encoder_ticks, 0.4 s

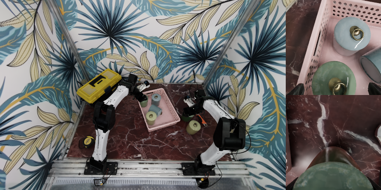R joints -4 98 72 -51 -7 -22, 357 -303 80, 21 11 -97, 33 -94 -4, 79. L joints -21 126 112 -44 26 33, 487 46 132, 29 -57 -77, -87 -48 3, 88. Camera -97 59 880, 62 -1 -79, 0 -100 2
2007,3160,2862,1473,1965,1799,79,1812,3480,3326,1546,2342,2420,88

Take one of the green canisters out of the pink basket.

2009,3174,2845,1532,1977,1807,38,1812,3480,3326,1546,2342,2419,89
